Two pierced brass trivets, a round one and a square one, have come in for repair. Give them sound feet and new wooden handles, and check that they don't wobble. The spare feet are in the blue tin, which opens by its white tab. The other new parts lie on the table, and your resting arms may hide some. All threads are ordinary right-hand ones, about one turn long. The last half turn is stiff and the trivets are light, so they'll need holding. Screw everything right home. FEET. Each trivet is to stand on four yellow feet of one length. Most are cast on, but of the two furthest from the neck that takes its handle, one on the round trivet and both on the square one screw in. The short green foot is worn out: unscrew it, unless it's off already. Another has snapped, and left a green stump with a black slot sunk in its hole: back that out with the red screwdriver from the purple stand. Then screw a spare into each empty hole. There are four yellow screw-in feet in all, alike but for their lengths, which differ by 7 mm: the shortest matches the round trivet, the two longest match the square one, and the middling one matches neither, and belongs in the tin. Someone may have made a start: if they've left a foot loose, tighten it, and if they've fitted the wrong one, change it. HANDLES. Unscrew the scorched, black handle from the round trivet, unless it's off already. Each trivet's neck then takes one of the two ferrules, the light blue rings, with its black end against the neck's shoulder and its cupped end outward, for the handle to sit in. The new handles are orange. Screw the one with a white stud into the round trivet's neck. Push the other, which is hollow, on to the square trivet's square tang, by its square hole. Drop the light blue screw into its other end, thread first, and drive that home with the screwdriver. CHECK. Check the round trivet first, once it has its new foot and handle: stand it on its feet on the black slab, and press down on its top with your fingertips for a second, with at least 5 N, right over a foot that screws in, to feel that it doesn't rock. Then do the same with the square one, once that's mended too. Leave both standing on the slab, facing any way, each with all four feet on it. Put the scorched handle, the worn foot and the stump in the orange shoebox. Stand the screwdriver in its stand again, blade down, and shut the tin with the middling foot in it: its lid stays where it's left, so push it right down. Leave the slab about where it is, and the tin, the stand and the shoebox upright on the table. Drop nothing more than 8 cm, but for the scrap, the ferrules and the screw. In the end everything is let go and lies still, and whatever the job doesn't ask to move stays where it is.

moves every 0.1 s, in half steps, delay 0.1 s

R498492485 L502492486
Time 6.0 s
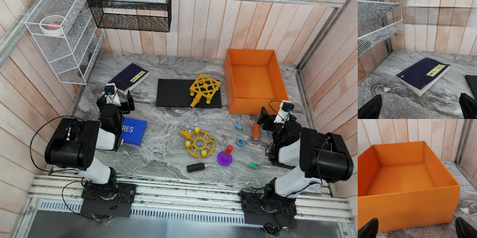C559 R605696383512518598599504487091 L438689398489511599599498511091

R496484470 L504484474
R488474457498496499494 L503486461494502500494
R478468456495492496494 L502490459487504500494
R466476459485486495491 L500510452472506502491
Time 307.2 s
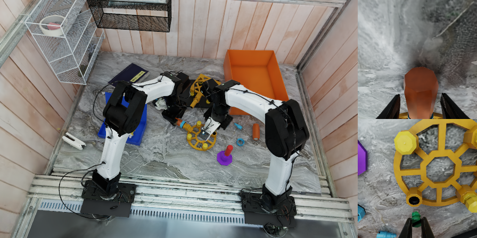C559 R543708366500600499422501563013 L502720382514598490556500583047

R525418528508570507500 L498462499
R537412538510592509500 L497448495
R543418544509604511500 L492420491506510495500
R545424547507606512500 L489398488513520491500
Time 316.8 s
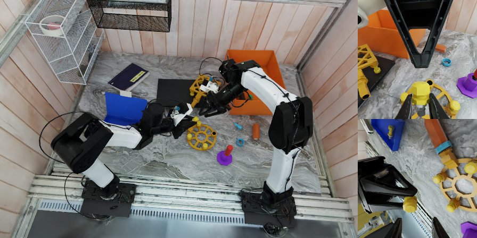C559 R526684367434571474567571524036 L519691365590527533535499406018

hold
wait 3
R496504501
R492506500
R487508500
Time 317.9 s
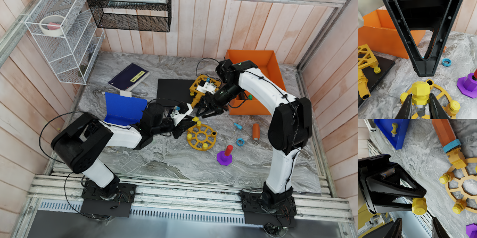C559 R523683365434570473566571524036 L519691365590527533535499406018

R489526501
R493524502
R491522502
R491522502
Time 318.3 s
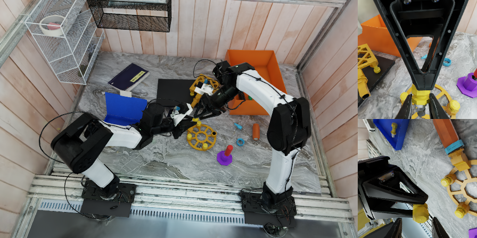C559 R521685365434570473566571524036 L519691365590527533535499406018

R492522500
R496518501
R499514504
R501510504501502498495
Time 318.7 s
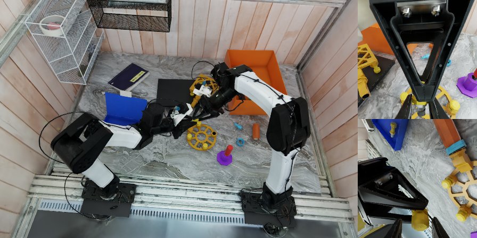C559 R520687364434570473566571524036 L519691365590527533535499406018

R501510504501502498495
R501510502501502498490
R501508502499502498490
R502506501501502498490
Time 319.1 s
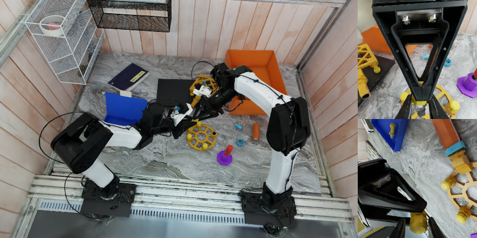C559 R520688364434570473566571523024 L519691365590527533535499406018

R501504502501500498490
R502502501500500500490
R502498501500500500491
R502498501500500500495
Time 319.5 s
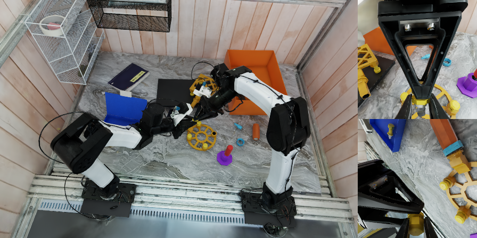C559 R520688364434571473567571523018 L519691365590527533535499406018

R502498501500500500495
R502498501500500500495
R500498500500500500505
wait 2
L500502500499500502518
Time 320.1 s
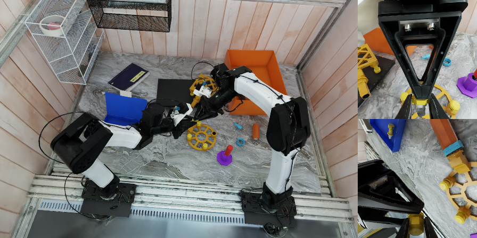C559 R520688364434571473567571523018 L519691365590527533535499406018

L500502500499500502518
L500502500500500500512
hold
hold
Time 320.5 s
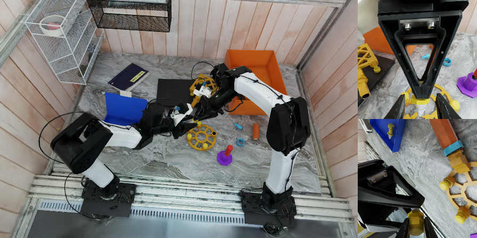C559 R520688364434571473567571523018 L519691365590527533535499406035

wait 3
L483494493
L465490485
R509490505 L458492486495498503500
R519480508 L456506487486498504500
R522486509506494500500 L466526496462490510500
R524496503509488498500 L469544499440484514500
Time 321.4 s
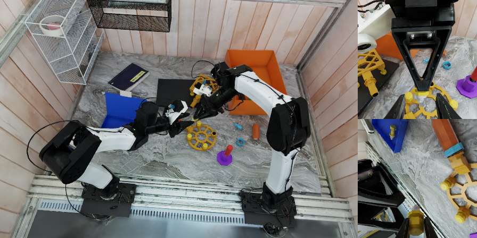C559 R520686366434571475566571525018 L514686365590526536538498407035

R530516496527470493500 L474548505418474516505
R533526495543452490500 L475540515410464515505
R537536496558432488500 L473542521402454515506
R541540495565420486500 L467552520397448518500
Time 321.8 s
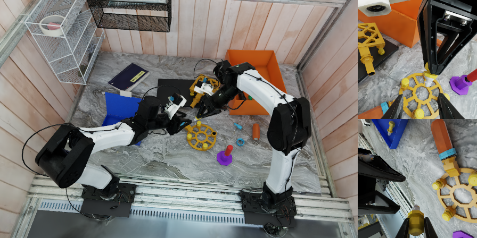C559 R524688366440576476561563547018 L513688367584542535550469419041

R543542494565412484500 L466562517394442521505
R545544490566406482500 L464572515391436524500
R542546485563398479500 L461576512392432527505
R542546485561394478500 L459574511394428527500
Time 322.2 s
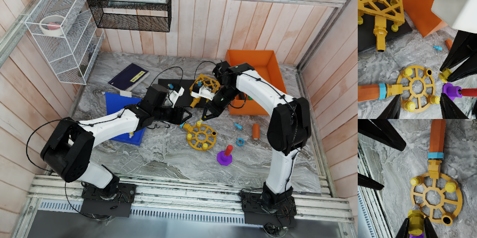C559 R530694366455587480536538585018 L511691373571563532570443456047

R540544491557392477500 L457570510399422531505
R543544494555390477500 L456566508402420534500
R543542496549388475500 L453566503406416537500
R543542496545386474500 L452564500410414538500
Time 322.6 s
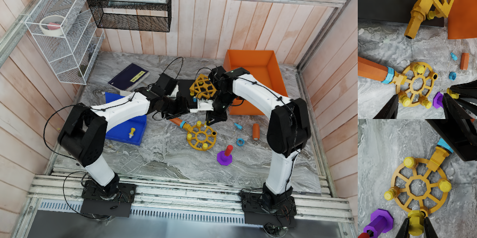C559 R535700365473595486489512599018 L511695378554581523582444508051

R542540498540386472500 L447564497413410541500
R541540495536386471500 L449562495416410544500
R538534497529398471500 L447560491423412548500
R536528498522410473500 L444558486427414551500
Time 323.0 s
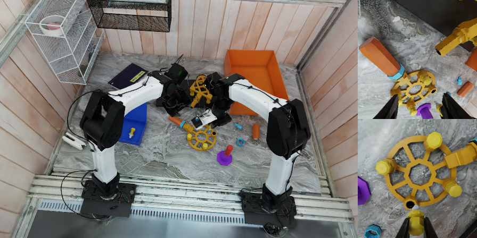C559 R540706365490599493441499581018 L510701384535593510575466556051

R527520500517432478500 L445556475441434543500
R524514497511450483500 L447552468454454535500
R519510493506468487500 L449550462467472526500
R515506492503480490500 L459546469475482520500
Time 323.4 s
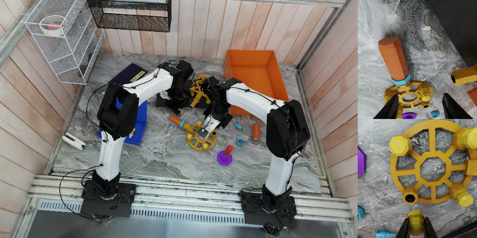C559 R542708366498600499421499561018 L507706385522598499561487578051

R511504491500490494500 L466540475480490517500
R510504488498494493500 L468538474483492516500
R510504486497496495500 L468536474483494516500
R510504486497496495500 L468534474483494514500
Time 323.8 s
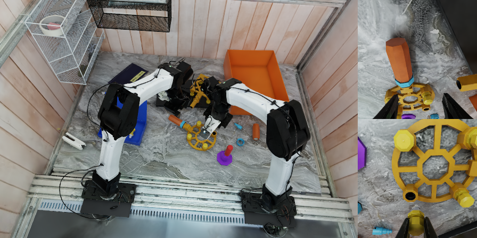C559 R542708367499600500419499558018 L507706385521598499559488580051

R508504486497496495500 L470532474483496514500
R507502490 L469532476483496514500
R504500493 L473528478486496513500
R504500495 L478522481488496511500
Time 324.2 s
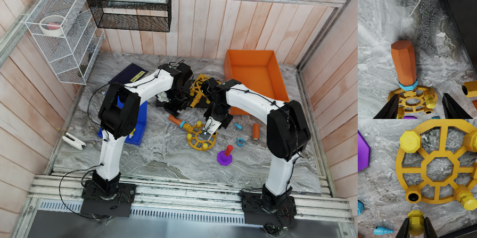C559 R543708366500600500418500557018 L505709383518598495559493581051

R504500495 L487510486492498506500
R504500495 L495502494
R503500497
hold
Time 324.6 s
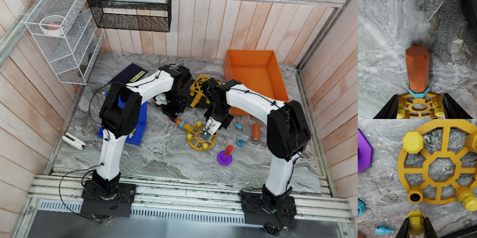C559 R543708365501600499418501557018 L503711382515599492558498581051

hold
L501498502
hold
L503498503
L504498501
L504498501
L504498501
L504498501
L502508501
L502518501498500501500
L500528500496498501500
L500536500496498501500
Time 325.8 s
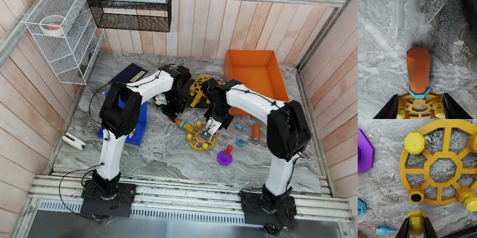C559 R543708365501600499418502557018 L502712381514599491558499582051

L501536502
L499532502
L499528502
L499526502
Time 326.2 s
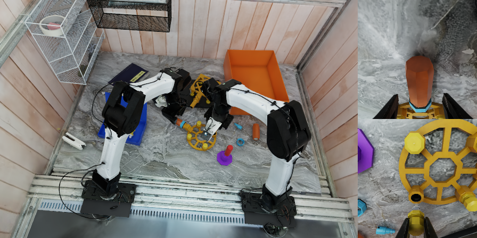C559 R543708365501600499418502557018 L502717382513599490558501582051

L502524501
L502524501
L502524501
L500518500
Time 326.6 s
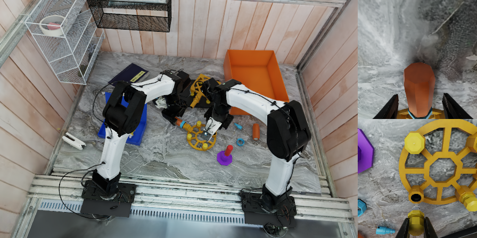C559 R543708365501600499418502557018 L502719382514599490558500582051

L500514500
L501508498
L501508498
L499508498
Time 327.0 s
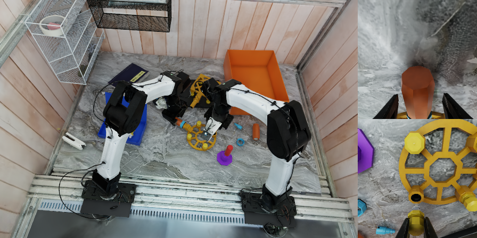C559 R543708365501600499418502557018 L502720382514599491558500582051

L499508498
L499506498498498499460
L500502500498498499460
L500502500500498500466
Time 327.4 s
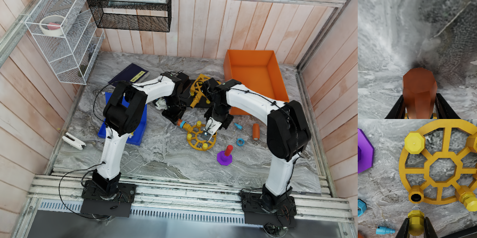C559 R543708365501600499418502557018 L502721382514599490557500582030

L500502500500500500470
L500502500500500500470
L500502500500500500470
hold
hold
L500498500
L500496500
L500496500
L500496500
L500496500
L500496500
L500496500
L500496500
L500496500
L500496500
L500496500
L500496500
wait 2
L500496500
R499510498502500501500
R499518498504500499500
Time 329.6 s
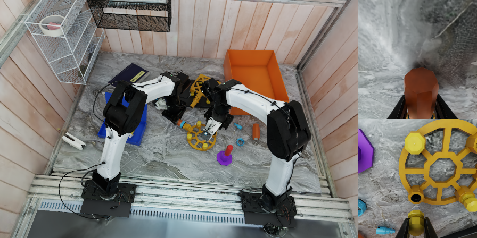C559 R544709365501600499418502557018 L502721382514598490557500582030

R499522498506500500500
R494512505508500500500
R493502510510500503500
R492496512508502502500
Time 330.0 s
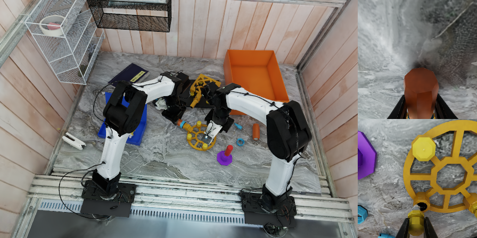C559 R544712363502600499418502557018 L502721382514598490557500582030

R493496508506502500500
R496500507
R496504507
R496508507
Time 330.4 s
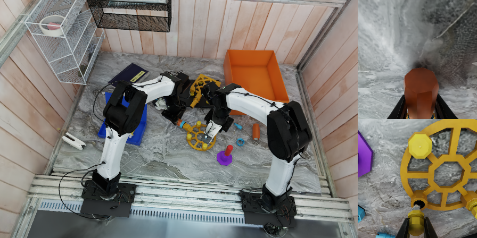C559 R544712364501600500418501557018 L502721381514599490557501582030

R497512503
R499516502 L501498502
R500518500
R500516500
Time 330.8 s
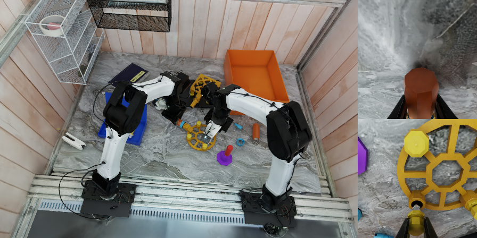C559 R544713364501600502418500557018 L502721381514599490557501582030

R500512500
R500510500
R500510500
R500510500
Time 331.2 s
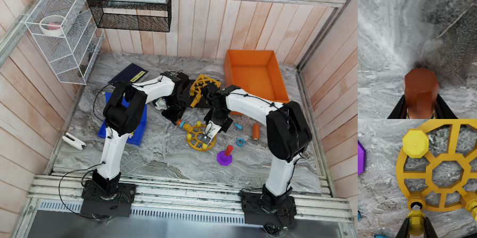C559 R543713365501600502418499557018 L502721381514599490557501582030

R500510500
R501510498
R501508498
R501508498
R501508498
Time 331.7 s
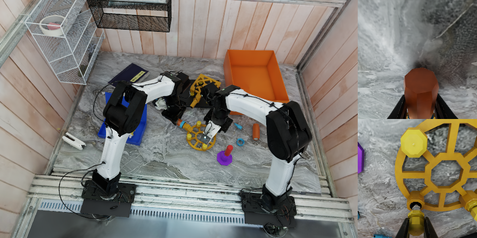C559 R543713365501600503418499557018 L502721382514599490557501582030

R501508498
R501506498
hold
hold
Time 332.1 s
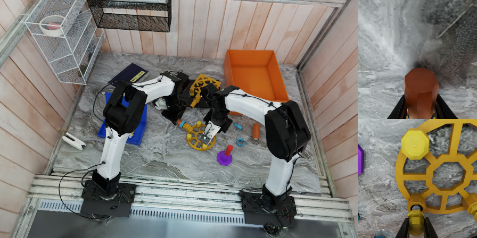C559 R543714365502600502418500557018 L502721382514599490557501582030

hold
R498506499504496495500
R498514499507494490500
R498520499508492486500
R499522502509492482500
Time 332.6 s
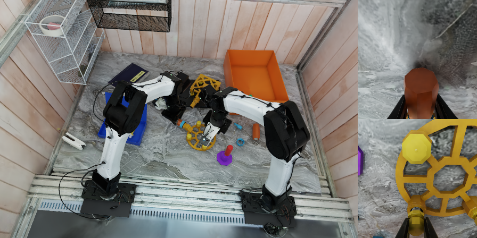C559 R543715364505600504416502555018 L502721382514599490557501582030

R499520502506496487500
R501520502504498493500
R501520502501546498500
R504520501498592501500
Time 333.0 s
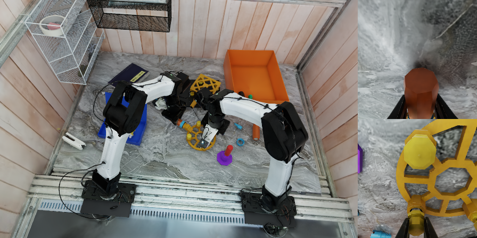C559 R543715364510599508417504556018 L502721382514599490557501582030

R502520501498630501500
R502518501497650503500
R502518499496660505500
R501518496496664507500
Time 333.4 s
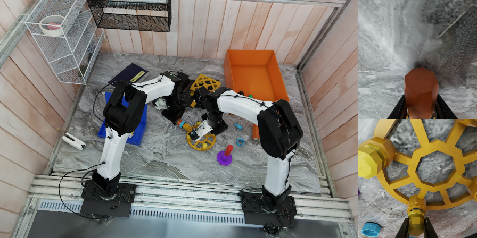C559 R543715364514599502466503594018 L502721382514599490557501582030

R501518496495668509500
R499518496494668507500
R500518494494668507500
R500518494494668507500
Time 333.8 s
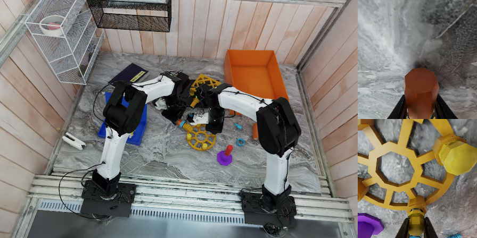C559 R543716365508599494543502590018 L502721382514599490557501582030

R498518493494670507500
R498516493493670508500
R496516493493668508500
R496516493493668508500
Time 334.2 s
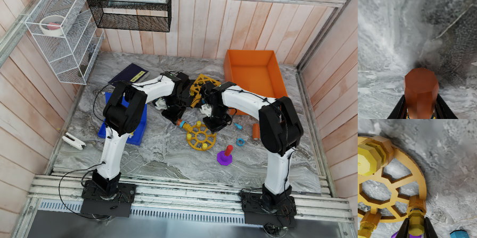C559 R543716365499600491595503532018 L502721382514599490557501582030

R494516492493668508500
R496514493493668508500
R496514493493668508500
R497514495493668508500
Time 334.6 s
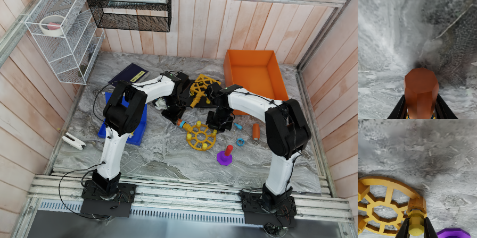C559 R543716365491600497589506454018 L502721382514599490557501582030

R497514497493668508500
R497514497493668508500
R497514497494622507500
R495514494494576505500
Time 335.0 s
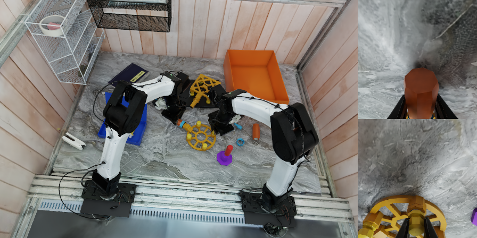C559 R543716365488599504532508405018 L502721382514599490557501582030

R495514494495540503500
R496514493496520501500
R497514491496510501500
R498514491498506501500
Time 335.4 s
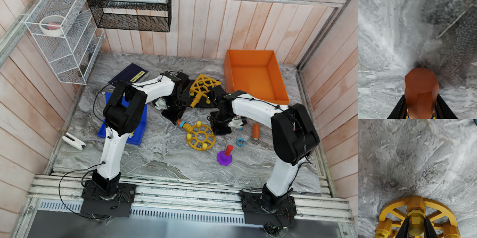C559 R543716365489599505517507402018 L502721382514599490557501582030

R497514491
R497514491
R497514491
R498514491
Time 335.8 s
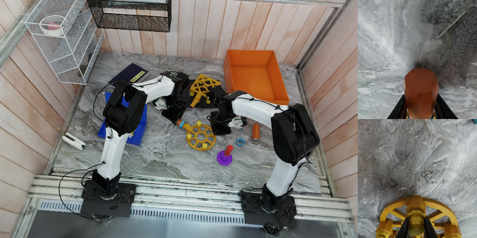C559 R543716365488599505515507401018 L502721382514599490557501582030

R497514491
R497514491
R498514491
R497508495
R498500499
R498500499500500500519
R498500501500500500519
R499500502500500500512
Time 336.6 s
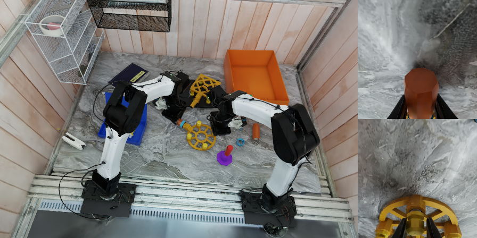C559 R543716365488599505515507401036 L502721382515598490557500582030

L497500497
R499498504 L497500495
R499498504 L497500497
R499498504504456495500 L497500497
R499498504507412490500 L497500495
R498496506511374484500 L497500495
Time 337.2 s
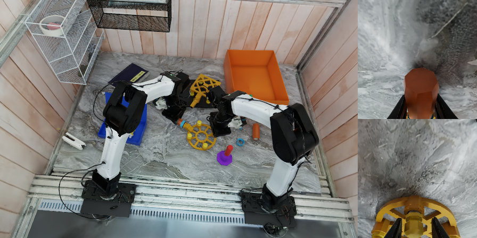C559 R543717364489599503528506404036 L502721382515598491557499582030

R500492508511352483500 L497500497
R502490509511342483500 L497500497
R505490510509338482500 L497500497
R506490508508334481500 L497500497
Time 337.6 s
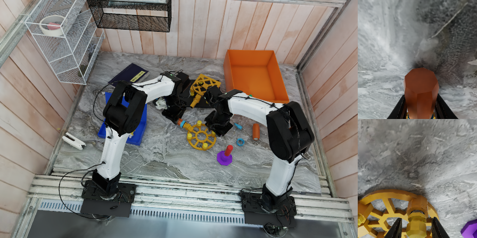C559 R542717365493600501584506446036 L502721382515598490557500582030

R506490508505334483500
R504490507504332487500
R504490507505332489500
R504492507504332493500
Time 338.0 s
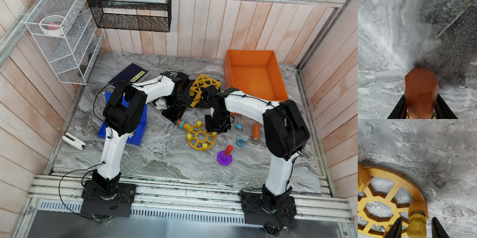C559 R543717365499600499598502520036 L502721382514599490557500582030

R502490507506332495500
R500490508505332497500
R497490510505332497500
R497490510505332497500
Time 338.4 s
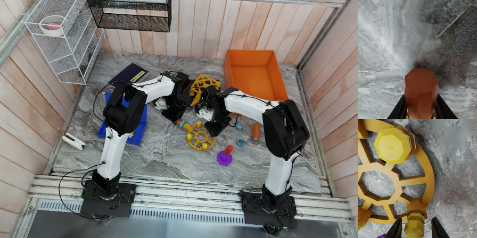C559 R543717364500600499555501584036 L502721382514599490557500582030

R497490510505332497500
R496490507502332499500
R494490507502332499500
R494490507502332499500
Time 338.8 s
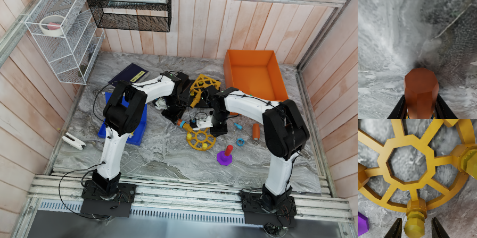C559 R544717364501600500480500598036 L502721382514599490557500582030

R494490507502332499500
R494490507502376501500
R494490507502422501500
R494490507501458502500
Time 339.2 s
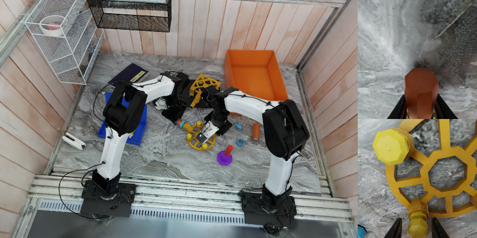C559 R544717364501600500426501567036 L502721382514599490557500582030

R494490507501476502500
R494490507501486502500
R494490507503492503500
R494492505
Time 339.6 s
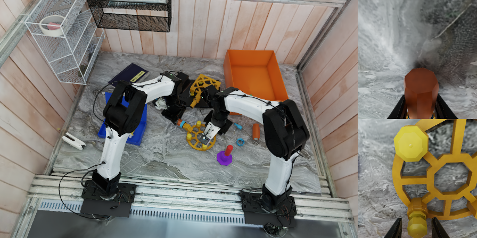C559 R544717365501600501420500560036 L502721382514599490557500582030

R498496501
R498496501
R498496501
R498496501
